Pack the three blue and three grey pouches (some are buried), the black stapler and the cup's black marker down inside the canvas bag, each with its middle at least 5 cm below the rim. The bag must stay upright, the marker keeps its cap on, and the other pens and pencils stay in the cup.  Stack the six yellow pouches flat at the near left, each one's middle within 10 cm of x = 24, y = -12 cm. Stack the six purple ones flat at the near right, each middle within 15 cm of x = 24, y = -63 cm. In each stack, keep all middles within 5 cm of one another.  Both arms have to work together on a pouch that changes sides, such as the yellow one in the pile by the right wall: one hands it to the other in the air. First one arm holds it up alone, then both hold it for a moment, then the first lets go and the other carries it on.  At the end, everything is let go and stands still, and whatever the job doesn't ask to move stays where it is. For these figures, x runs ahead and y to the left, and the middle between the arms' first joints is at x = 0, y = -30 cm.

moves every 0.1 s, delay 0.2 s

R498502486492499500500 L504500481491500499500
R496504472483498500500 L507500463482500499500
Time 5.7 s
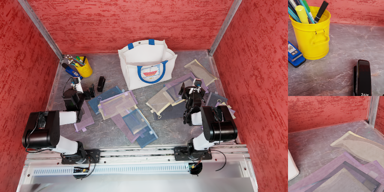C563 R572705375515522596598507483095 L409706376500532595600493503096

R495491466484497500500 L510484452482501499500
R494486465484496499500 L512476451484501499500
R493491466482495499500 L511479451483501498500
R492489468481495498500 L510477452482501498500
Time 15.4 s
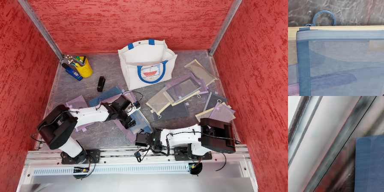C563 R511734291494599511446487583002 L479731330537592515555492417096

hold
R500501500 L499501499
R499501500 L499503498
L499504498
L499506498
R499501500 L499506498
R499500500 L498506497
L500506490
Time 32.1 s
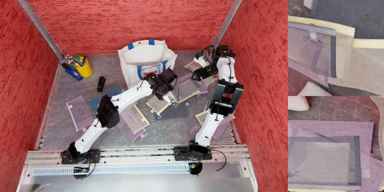C563 R583703390469591527585513552091 L536709361538589524424545454003

L500505499
L500505499
R502516508503500499500 L505523509500501499500
R503533516505500499500 L510541519500502498500
R502550515504501499500 L510558523
R500561511500501500500 L509572525498501501500
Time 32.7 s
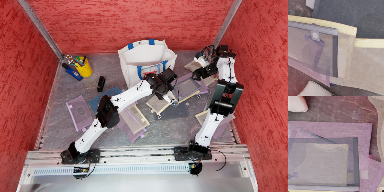C563 R584703391470591529585511552091 L537709361539588525424547454003

R498561507 L507571517497500503500
R498558504496501502500 L507561508497501503500
R497547500495501502500 L506541502
R496539498495501502500 L506527501499501500500
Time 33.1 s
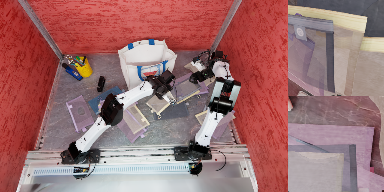C563 R583717394471590532584509553091 L537724368538589525424546453003

R496530495495501502500 L504523500
R496525493495501502500 L501524497497501502500
R498521493495501502500 L501524497497501502500
R498521492495501502500 L501525497497501502500
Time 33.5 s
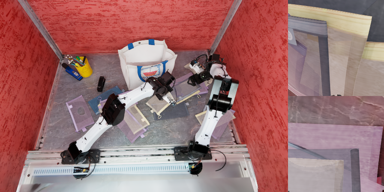C563 R583723395470590531584510553091 L538727370539588525425547454003

R498521492495501502500 L501525497497501502500
R498521491495501502500 L501525497497501502500
R498518492495501502500 L500522497497501502500
R499511495496501501500 L500513498
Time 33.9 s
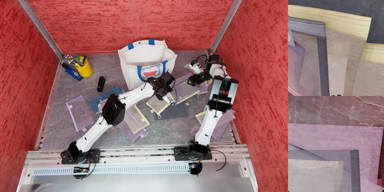C563 R582725394470590530585510552091 L538730369539589524424546453003

R500503499 L500507499
L499508498
L498508498
L497507498
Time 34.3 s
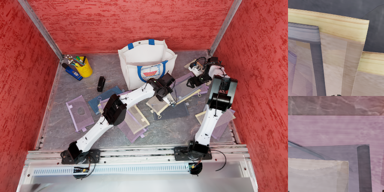C563 R582728393469591528585513551091 L539731369539589524424546454003

L497507498
L497507498
L497507498
L497507498
L497506498
L497506498
L497506498
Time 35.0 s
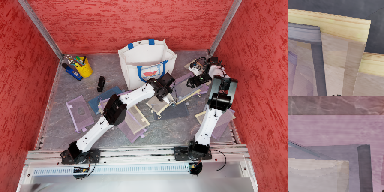C563 R582728393469591527585513551091 L539731369540589524424546454003

L497506498
R500503500 L497506498
R500507500 L497506498
R500508500 L497506498
R500508500 L497506498
R494508495 L497506498
R489507490 L497506498
R488507489 L497506498
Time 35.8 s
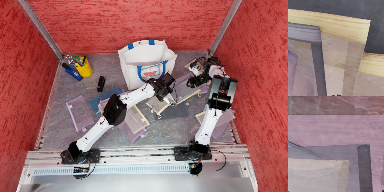C563 R582729393469591527585513551091 L539731369540589524424546454003

R486504486 L496506499
R486504484 L496506499
R486503482 L496506499
R488503482497500501500 L497506499
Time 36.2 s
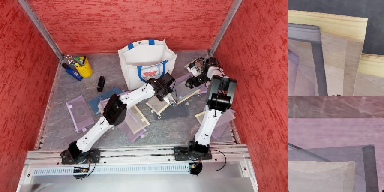C563 R579729393470590531585511552091 L540731369541588523424547454003

R489503483496500502500 L497505499
R489503483496500502500 L497505500
R487502482495500503500 L497505499
R486502482495500503500 L497505500
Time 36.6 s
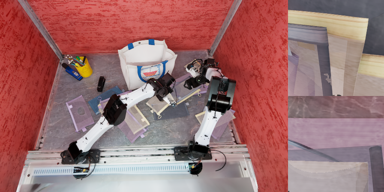C563 R578729392470590531585511552091 L540731369540588523424547454003

R486503482495500503500 L497505499
R487503482495500503500 L497505499
R487503482495499503500 L497505499
R486503483494499503500 L497505499
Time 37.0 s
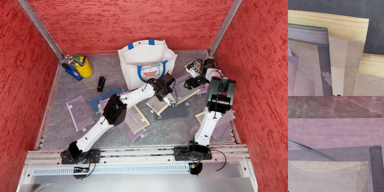C563 R578729392470590532585510551091 L540731369540588523424547454003

R500500500500500500500 L497505499
L497505499
L497505499
L497505499
L497505499
L497505499
L497505499
L497505499
L497505499
L497505499
L497505499
L497505499
R494497498500499502500 L497505500
R488494496500498504500 L497505499
R485484496505497511500 L497505499
R483475495509496518500 L497505499
R483462493510500527485 L497505499
R483452492510504534485 L497505499
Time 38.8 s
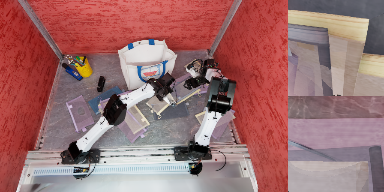C563 R577728392470589533585510551092 L540731369540588523424547454002

R478446488505505536479 L497505500
R472443484499504536487 L497505500
R469443480494497534481 L497505500
R465443476490490534487 L497505499
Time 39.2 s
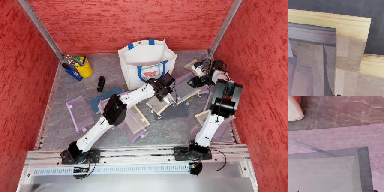C563 R579718391454577544585525546066 L539731369540589523424546454002

R464450475485490531480 L497505499
R467463475480492526487 L497505499
R471474475478494516477 L497506499
R473475478480494507483 L497506499
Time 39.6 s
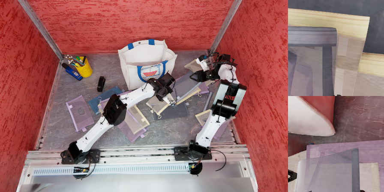C563 R575703389438570536576543548044 L539731369540589523424546454002

R478473486485496501467 L498505499
R486476493488497497475 L498505499
R492484496493499497492 L498505499
R498492499499500497500 L498504499
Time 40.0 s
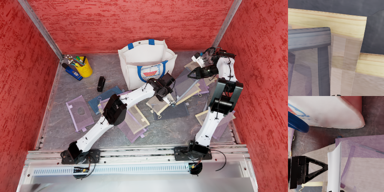C563 R565695384431570519570557543005 L539731369540589523424546454002

R498496496 L498505499
R499494497 L498504499
R500492498 L498504499
R500492498 L498505499
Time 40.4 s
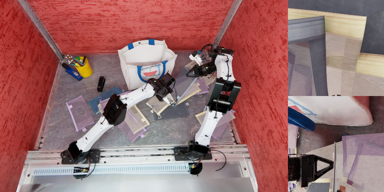C563 R563693384432572515570558542002 L539732369540589523424546454002

R500492498 L498504499
R500492499 L498504499
R500492499 L498504499
R500492499 L498504500
R500492499 L498504499
R500493499 L498504500
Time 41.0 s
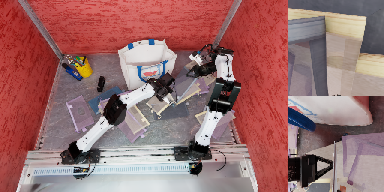C563 R563693384432572515571558541002 L539732369540589523424546454002

R500494500 L498504500
R500496500 L498504499
L498504500
L498504499
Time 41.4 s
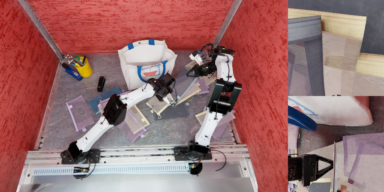C563 R563692383433572516571556542002 L539732369540589523424546454002

L498504499
R503500501500499501499 L494498497
R505500501 L490492495
R505495501 L483480490
R505491501499499501499 L477468486499499503500
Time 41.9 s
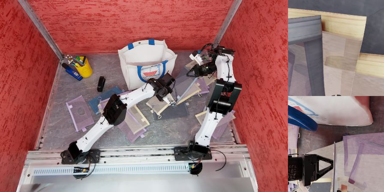C563 R563692383433572516571556542002 L539732369540588523424547454002

R506485499 L474453486498497503500
R507483496 L478435491500494500500
R508490492500498500499 L477432496500479495540
R508495490500498499499 L475431501501464491540
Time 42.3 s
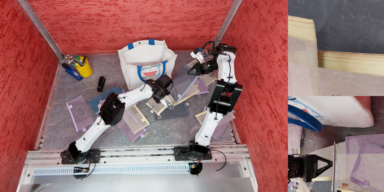C563 R564686383433572517571556542002 L533732364534592518422539452002

R512487488508497491499 L472434502501455488540
R516476484515496483499 L472437504502451487540
R512455473523493476499 L471441504502450485540
R507440466529491472499 L470443503503450484522
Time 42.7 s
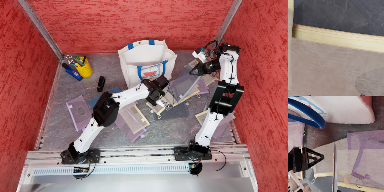C563 R565683380434574517572554543002 L521727359523595519436530429060

R496436460529488474499 L468444503503450483507
R487440459527486477499 L467444503504450482500
R478448460524483481499 L465445504504450482500
R473454460522481484499 L463448503504450482500
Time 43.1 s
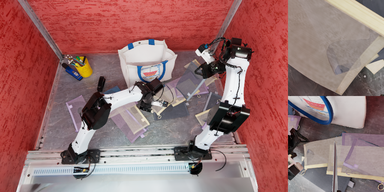C563 R563658364451578539576517562002 L506724353513597523479525405091

R469453464524479485499 L462451502504451482500
R466448468528476486499 L461454501504451482500
R464443481532473486499 L460456501503451482500
R464443491534471487499 L459458501503452483500
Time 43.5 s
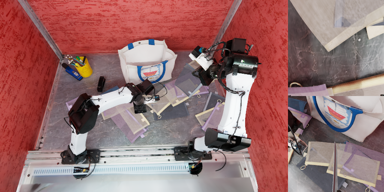C563 R553644351452574547564493576002 L493720349508597523519521404091

R463449513534470487499 L458460500502452484500
R462454530534470488499 L458463499500453484500
R460468557531472489499 L460465499500453485500
R459480575529474489499 L461467500499453486500
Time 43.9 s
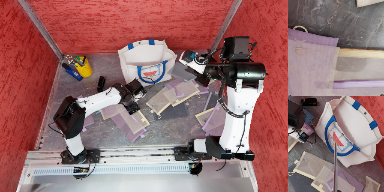C563 R540625345444563555537460584002 L478717346504598522561515422091

R462498582523478490499 L463468500499454486500
R465509581519482490499 L463469501498454487500
R471518570514486492499 L464470501498454487500
R475522561511489493499 L466471502498454488500
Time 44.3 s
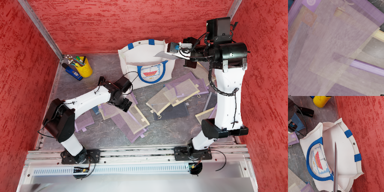C563 R527622363435557550510441580002 L464715346501599516590506456091

R482520548508492494499 L468472503498455489500
R486517540507495496499 L469472504498455490500
R489519534503497497499 L470472507498456491500
R491525530498499498499 L471470511500458491500
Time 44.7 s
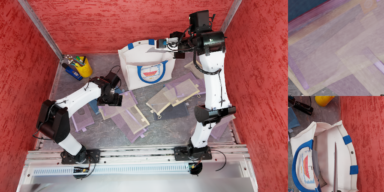C563 R519632379433560544496438578002 L450713345501600505600498505091

R490536535494500499499 L483470513504472493500
R489545537491501499499 L494472513508486495500
R488549538489502500499 L502475510509495497500
R487552538489502500499 L504476509510498497500
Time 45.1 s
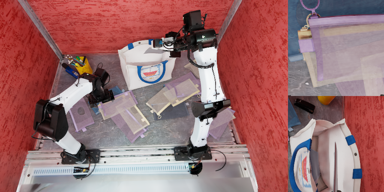C563 R517640384433563539494443582002 L441712347504600500593497537091

R487553539489503501499 L504476510510498497500
R487553539490503501499 L504476510510498497500
R487551537491503501499 L504476510510498497500
R486551536492502501499 L503477509510499497500
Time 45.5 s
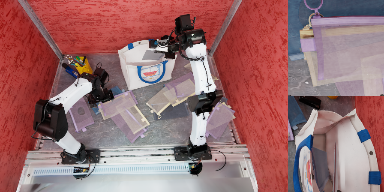C563 R514653391434568532495453588002 L441712347504600500592496538091

R487546532493502502499 L502480507508499498500
R488540530495502502499 L501488505505499499500
R490530525498502502499 L501496503
R491524522499501502499
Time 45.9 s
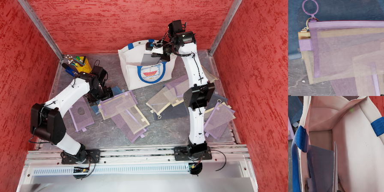C563 R511668398435572525497464593002 L442706349507600507592491539091

R492517516 L499502500
R493515514 L499502500
R495511512500500501517 L499502500
R495510511500500501517 L499502500
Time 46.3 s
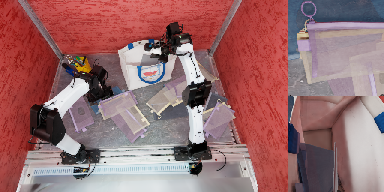C563 R510673402435572525498467594002 L443705349507599508591490539091

R495510510500500501512 L499502500
R496512508 L499502500
R496510508 L499502500
R497506506 L499502500
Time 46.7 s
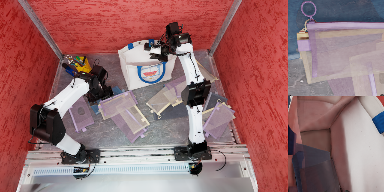C563 R509674403435572525498466594018 L443705349507599508591490539091

R498501505 L499502500
R499496502 L499502500
R501477495506500503500
R503461487508500504500
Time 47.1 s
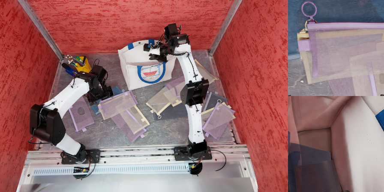C563 R508676404435572524499467594018 L442705349507599508591490539091

R506448475510500504500
R508431468513500504500
R511431460514500504500
R513441457514500503500
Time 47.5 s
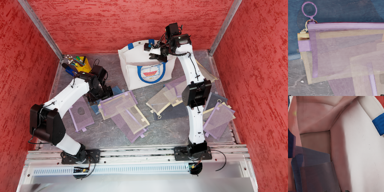C563 R509668400433569527499463593018 L442705349507599508592491539091

R516454457515503502500
R518458462519507501500
R506490467508518496488
R493520472497528492488
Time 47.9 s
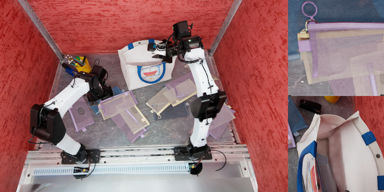C563 R512654387431564534501453588018 L442706349507599508592491539091

R479546475489532490500
R480562480486536489500
R486564486489538489500
R487558488493538490500
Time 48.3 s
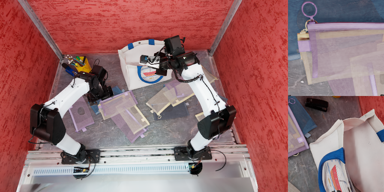C563 R503666371444573539513461591002 L442706349507599508592491539091

R487554494496538493500
R486555500498538496500
R490569506495535495500
R494581508493532492500
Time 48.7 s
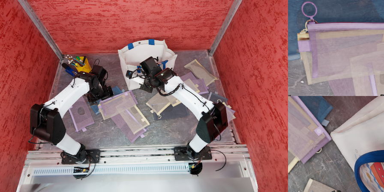C563 R493686362463583542534471589002 L442706349507599508592491539091

R502555511497524494500
R507525511502516496500
R509498511506510499500
R508491511507507500500
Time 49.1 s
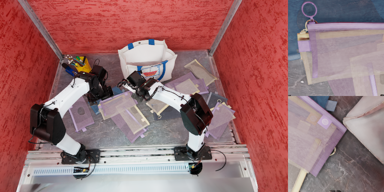C563 R490708361478590538550477584002 L442706349507599508592491539091

R508492508506505499500
R509493507505504498500
R509493505504503498500
R507494503503502499500
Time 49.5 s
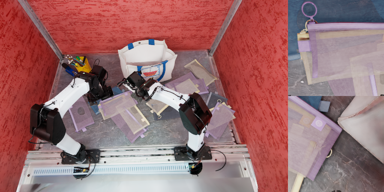C563 R490708363479589541554476580002 L442706349507599508592491539091

R505495501
R502496500
hold
hold
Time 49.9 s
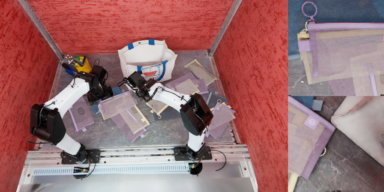C563 R492707364481588544556472578002 L442706349507599508592491539091

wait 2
R493520505502499502500 L505521504504500498500
R486539511505498505500 L510542508507498497500
R487558509503498503500 L510556502506498498500
R489569507500498501500 L512554502505499498500
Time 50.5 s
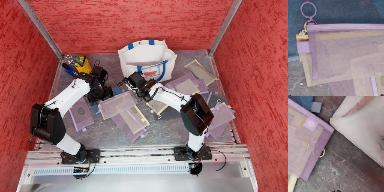C563 R491709364479586546556472578002 L442712348507600508591491539091

R491559506499498499500 L509540505504499498500
R493545505499498499500 L506528506503499499500
R494529504 L505513507503499499500
R497524501499498500500 L503504504
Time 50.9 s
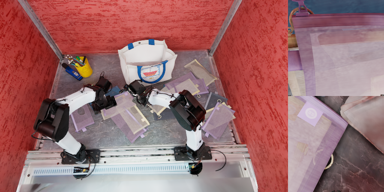C563 R491726365481587545556472578002 L443728345506600506592492539091

R500521499498499498500 L503500503
R500519498497498498500 L502499501
R500517497497498498500 L502498502
R500515497497498498500 L502498501
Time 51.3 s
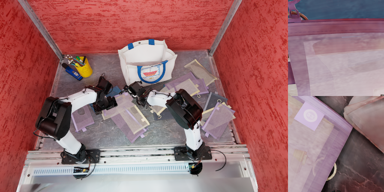C563 R489730366480586546556471578002 L444731345506600507591491540091

R500515497497498498500 L502497501
R501515496497498498500 L502497501
R501513496497498498500 L502497501
R500508497 L501498501
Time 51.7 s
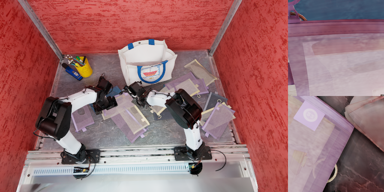C563 R489731366480586546556472578002 L444731346506600507591491540091

R499503499 L501498501
R500503498 L500498501
R500503498 L500498501
R500503498 L500498501
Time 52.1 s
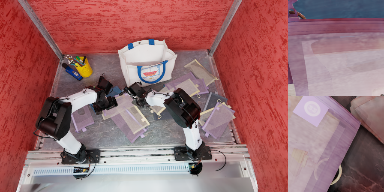C563 R490733366480587545555472579002 L444731345506600508591491540091

R500503498 L500498501
R501503499 L500498501
R501503499 L501498501
R500503498 L500498501
R500503498 L500498501
R500502499 L500498501
R501502499
R501502499
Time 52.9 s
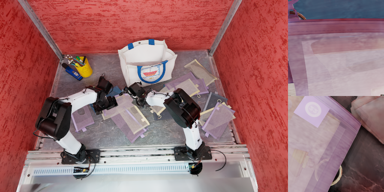C563 R489733366480587545555472579002 L444730346506599508591491540091

R501502499
R500502498 L500502500
R500502498 L500506500
R501503498 L500507500
R501503499 L500509499
R501502499 L505510501
R501502499 L510511502
R500502498 L510513501
